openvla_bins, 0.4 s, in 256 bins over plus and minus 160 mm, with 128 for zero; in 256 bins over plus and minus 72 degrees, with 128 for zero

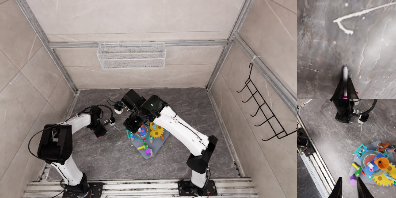R -91 131 677, -44 46 77, 51 -58 63, 24. L -308 236 952, 11 58 81, 60 61 -52, 5. Camera 896, -1 -64 -77

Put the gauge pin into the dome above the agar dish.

121 135 141 128 128 128 67 114 131 76 120 129 139 0
